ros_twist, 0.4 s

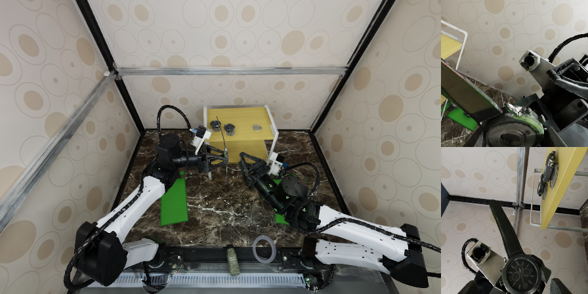R 236 -25 380, 81 58 9, 13 -4 -99, 58. L 255 38 369, 6 -100 -1, -89 -6 45, 47. Camera -119 53 876, 64 0 -77, 0 -100 1

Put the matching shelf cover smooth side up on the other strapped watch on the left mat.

right_twist: {linear: {x: 0.051, y: -0.028, z: 0.010}, angular: {x: -0.57, y: 0.08, z: 0.01}}
right_gripper: {position: 0.057}
left_twist: {linear: {x: 0.011, y: 0.134, z: -0.029}, angular: {x: 0.35, y: -0.25, z: 0.42}}
left_gripper: {position: 0.041}
